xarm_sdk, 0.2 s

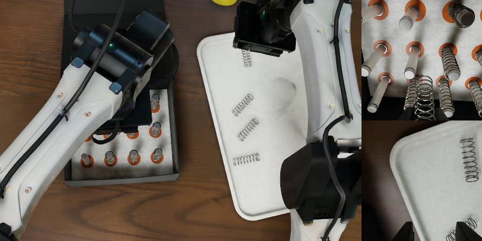R 491 -194 115, 8 19 -98, -8 -98 -20, 29. L 338 27 130, -4 1 -100, 9 -100 -2, 14. Camera 158 1 872, 24 -10 -96, 0 -99 11
right.set_servo_cartesian([490.8, -194.5, 114.5, -168.6, -3.5, -5.7])
right.set_gripper_position(277)
left.set_servo_cartesian([338.2, 27.0, 130.2, -178.9, 2.4, 5.5])
left.set_gripper_position(131)

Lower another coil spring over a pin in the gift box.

right.set_servo_cartesian([516.9, -218.5, 71.2, -181.4, -5.7, 8.8])
right.set_gripper_position(280)
left.set_servo_cartesian([343.7, 32.7, 143.4, -180.1, 0.0, 5.0])
left.set_gripper_position(0)
